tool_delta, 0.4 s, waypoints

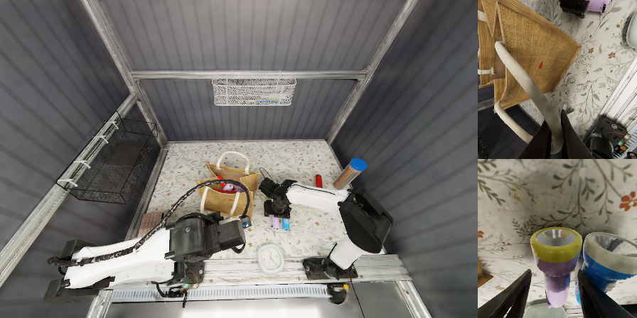R 170 766 271, 1 100 -1, 99 -2 -10, 63. L -72 581 180, 8 82 56, 27 53 -81, 10. Camera 796, 0 78 63, 100 0 0

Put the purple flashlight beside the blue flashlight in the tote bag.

R503496516501500499495 L502498500500501499490
